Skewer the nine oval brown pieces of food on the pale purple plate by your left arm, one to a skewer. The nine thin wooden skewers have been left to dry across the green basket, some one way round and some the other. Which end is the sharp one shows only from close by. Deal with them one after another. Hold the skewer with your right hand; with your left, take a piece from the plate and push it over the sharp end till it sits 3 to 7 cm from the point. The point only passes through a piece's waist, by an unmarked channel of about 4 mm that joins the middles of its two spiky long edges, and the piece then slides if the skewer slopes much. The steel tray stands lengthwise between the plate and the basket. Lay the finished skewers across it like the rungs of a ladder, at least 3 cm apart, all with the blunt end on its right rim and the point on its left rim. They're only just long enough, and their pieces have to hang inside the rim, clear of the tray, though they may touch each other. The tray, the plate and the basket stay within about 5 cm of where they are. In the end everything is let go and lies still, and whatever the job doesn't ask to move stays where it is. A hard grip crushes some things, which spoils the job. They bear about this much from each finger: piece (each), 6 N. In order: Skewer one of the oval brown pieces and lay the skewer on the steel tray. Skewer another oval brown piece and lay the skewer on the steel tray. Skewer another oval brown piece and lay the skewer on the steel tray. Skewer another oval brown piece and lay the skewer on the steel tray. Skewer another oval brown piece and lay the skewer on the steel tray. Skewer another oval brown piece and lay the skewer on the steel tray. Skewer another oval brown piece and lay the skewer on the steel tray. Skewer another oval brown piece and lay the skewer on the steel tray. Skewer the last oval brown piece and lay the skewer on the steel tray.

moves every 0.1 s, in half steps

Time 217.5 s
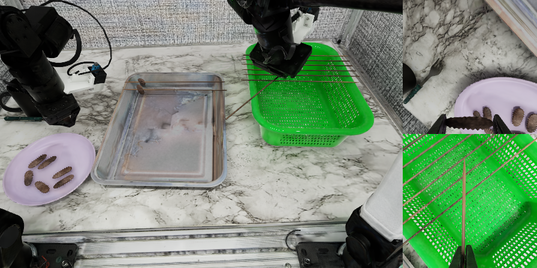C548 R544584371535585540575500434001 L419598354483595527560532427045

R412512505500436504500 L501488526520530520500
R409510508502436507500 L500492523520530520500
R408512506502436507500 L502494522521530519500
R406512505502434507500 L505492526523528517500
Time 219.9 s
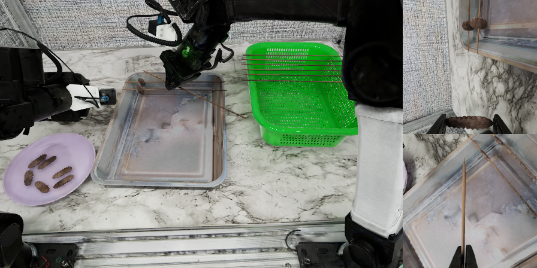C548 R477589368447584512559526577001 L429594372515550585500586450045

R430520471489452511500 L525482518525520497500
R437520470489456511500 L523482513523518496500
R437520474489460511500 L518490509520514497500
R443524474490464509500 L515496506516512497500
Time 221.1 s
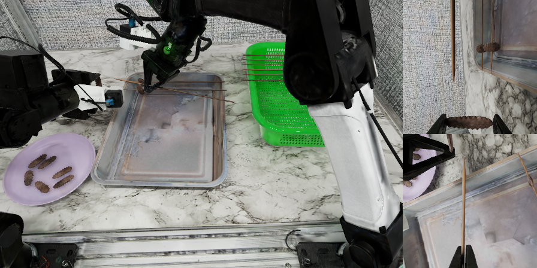C548 R466589366443582492534532588001 L436591374526539588496592461045

R471524480493486508500 L503504499
R470522482493486508500 L503504499
R470522484495488509500 L501506498
R473520486495490507500 L501504498
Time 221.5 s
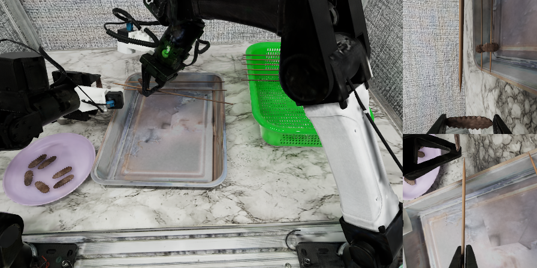C548 R465591364443581488531535589001 L436592374526538589496592462045

R482512491498492506500
R490504498500496504500 L501494503
R497502503 L502496501
R500502504
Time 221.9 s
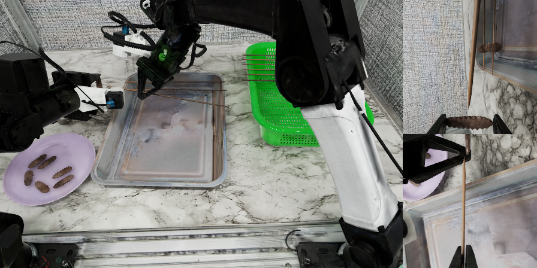C548 R462592363441580486527536589001 L436591374526536589496593463045

R503504503
R504504501
R504504500
R504504500
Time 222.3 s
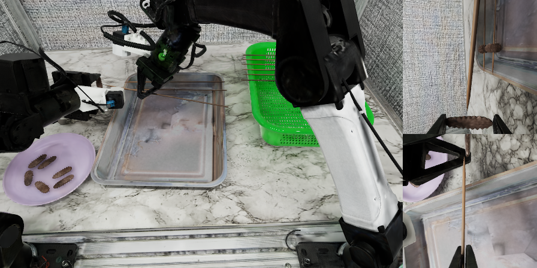C548 R462592363441579486527536589001 L436591374526536589497593463045

R504504500
R504502501
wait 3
L503502497
L507502494
L509500493
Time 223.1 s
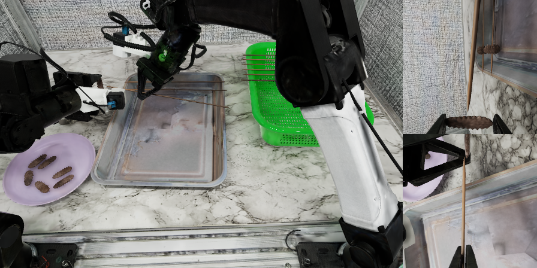C548 R462592363441579486527536589001 L436591374527536589497593463045

L510498491
L504494495
L500494496
L496494499
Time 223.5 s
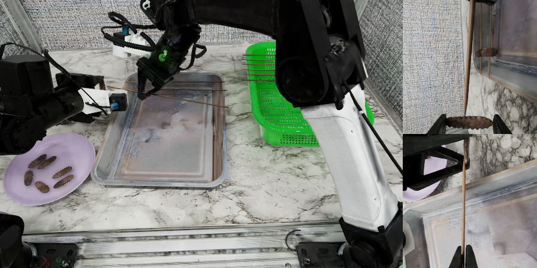C548 R462592363441580486527536589001 L438592373527537589496593462045

L498494499
L498492499
L498492499
L498494499
L500496500
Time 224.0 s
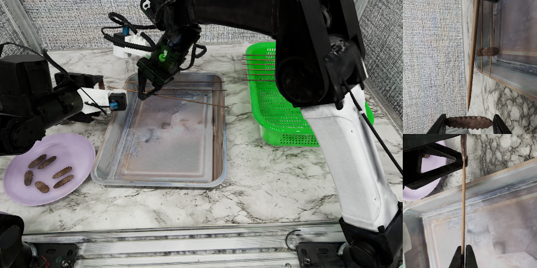C548 R463592363442580486527536589001 L438591372526537589496593463045

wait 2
L504500500
L511500498
L516500497
L514500497
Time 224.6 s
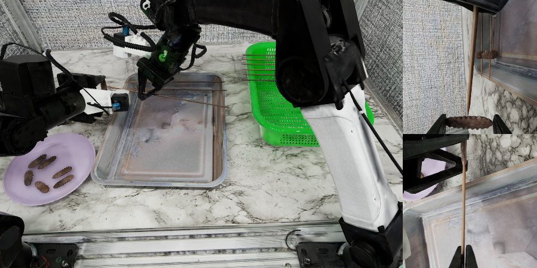C548 R463592363442580486527536589001 L439591372527537589496593463045

L511500498
L511500498
L514500497
L516498497
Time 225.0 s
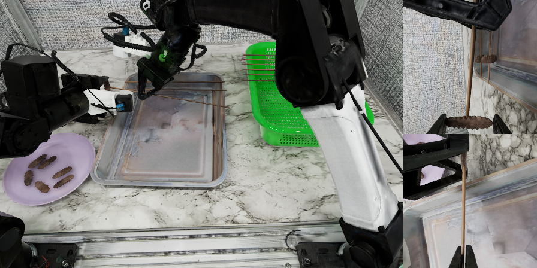C548 R463592363442580486527536589001 L442591371527537589496593463045

L513500499
L513500499
L515500499
L515500501
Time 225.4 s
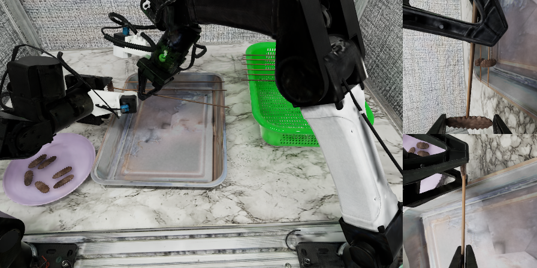C548 R463593363442580486527536589001 L444591371526537589496593463045

L516500502
L516500502
L518500503
L518498503
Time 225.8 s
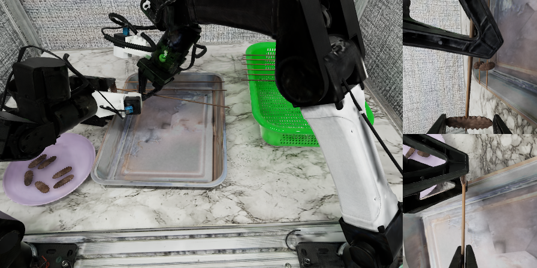C548 R463593363442580485528536589001 L446592370526537589496593463045

L520498503
R497498503 L520496503
R497498503 L522496504
R497498503 L525496503
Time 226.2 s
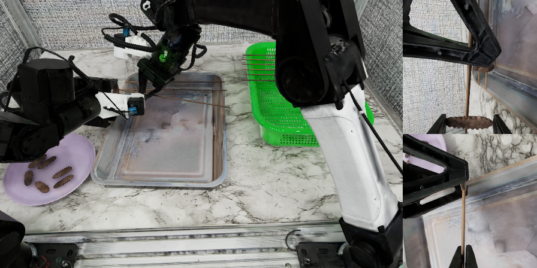C548 R463593363442580485528536589001 L447592369525537590496593463045

R497496503 L524496505
R497498503 L527496502
R497496503 L525496501
R497496503 L525494501
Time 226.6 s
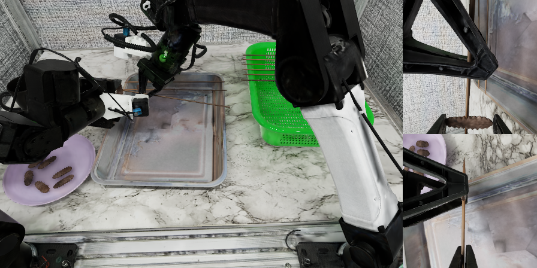C548 R463593363442580485528536589001 L449592369525537590496593463045

R497498503 L525494501
R497498503 L528494500
R497498501 L529494498
R497498503 L524496498
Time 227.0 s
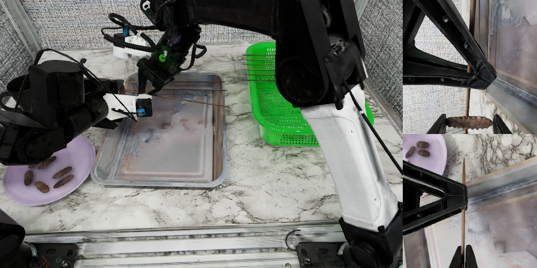C548 R463593363442580485527536589001 L451592368524536590496593464045

L521496501
L518496503
L518498503
L518498503
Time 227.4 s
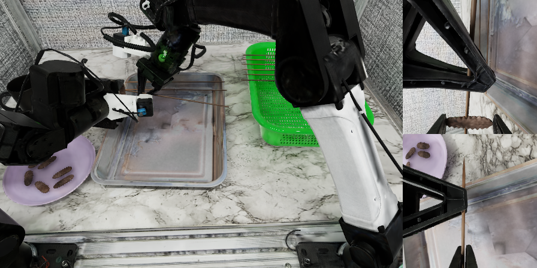C548 R462592363441580486527536589001 L451591368523536590497593464045

L518498503498506499500
L516498502
R503502497 L510500502
R504502495 L504502500
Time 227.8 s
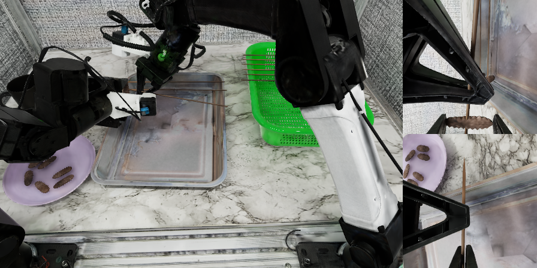C548 R462592364440579487527535590001 L454591368526536590496593463045

R505504493
R505504493
R507502494
R507502494
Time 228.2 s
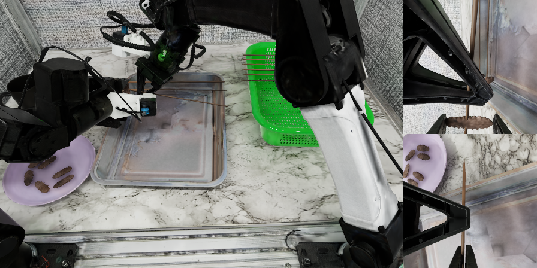C548 R462592364441579487527535590001 L454591368526537589496593463045

R504502495
R504502495 L496500500
R504502495 L495500502
R503502497 L495500502
R501500496 L497500503
R501500496 L497498501
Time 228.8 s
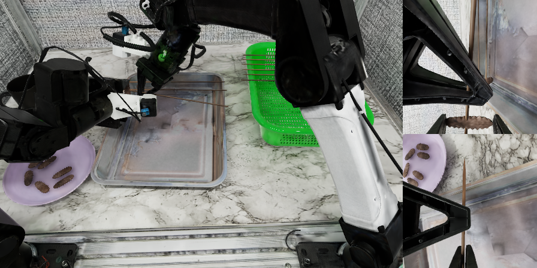C548 R462592363441580487527535590001 L454591368527537589496593463045

R501500496
hold
hold
L497498501500498500523
L497498501500498500523
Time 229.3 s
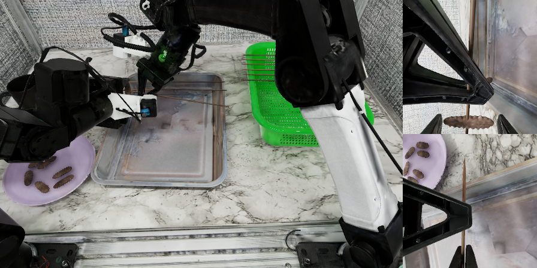C548 R463593363442580486528536589001 L454592368527538589495592462060

L499498502500498500514
R497498503 L499494502
R497498503 L501494503
R497498503 L501494503
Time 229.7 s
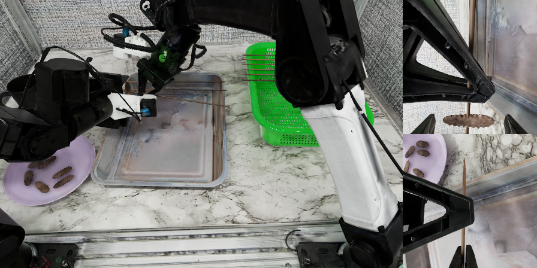C548 R463593362442580485528536589001 L454592368526538589495592462067

R497498503 L493488480
R497498503 L484484458498498499500
R497498503 L465484446489488502500
L451500443476480506500
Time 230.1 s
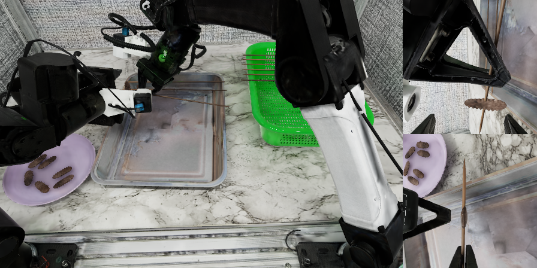C548 R463593363442580486528536589001 L452585364525535590499593464067

L436530448459470512500
L432538453452466514500
R500502506503498499500 L430534454450464513500
R500504511507496498500 L427534449450464513500
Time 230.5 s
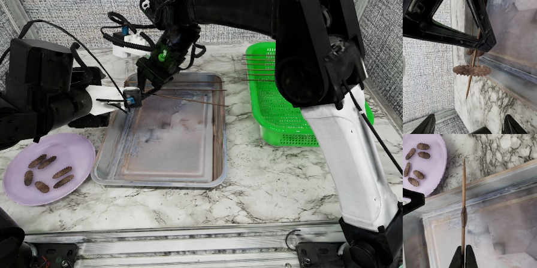C548 R462592363441580486527536589001 L445585359512550586502586450067

R501508520512492496500 L426534446451464511500
R503520525515490493500 L427532445450464509500
R506528534521488489500 L426532446450462507500
R513536539526488487500 L428530447449462504500
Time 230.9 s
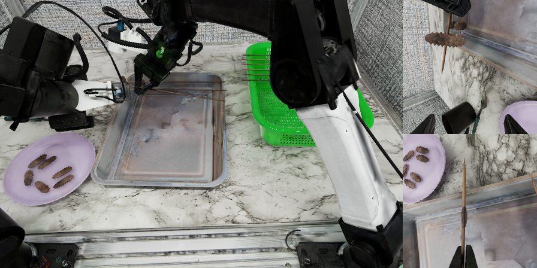C548 R460591366441580490521528594001 L436586353495569573511573432067

R515536544529486485500 L433534445447464504500
R518536549534486485500 L438534442449466500500
R515534557535486486500 L445532441448468495500
R516534560537486488500 L452532441448468491500
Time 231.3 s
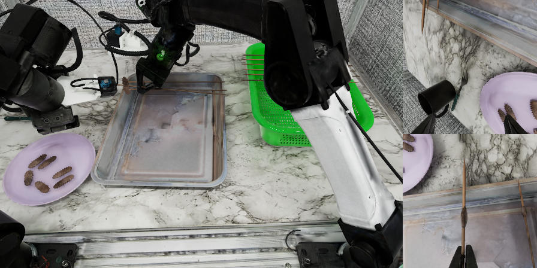C548 R461594371444583496514514598001 L426588348483582555526557422067

R513536561537486488500 L456530441449468487500
R513538561536488490500 L461528440450470485500
R512544558534488489500 L465526440451470482500
R514550554533490491500 L470526439453470478500
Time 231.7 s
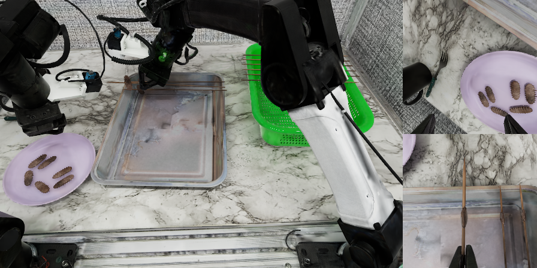C548 R460596377445583504508500600001 L420590344481591536541541419067

R515562544525492490500 L471524440453470476500
R516570536519496490500 L476522440456472475500
R515552529514498492500 L487518450465482478500
R515552523509500493500 L492514454469486480500
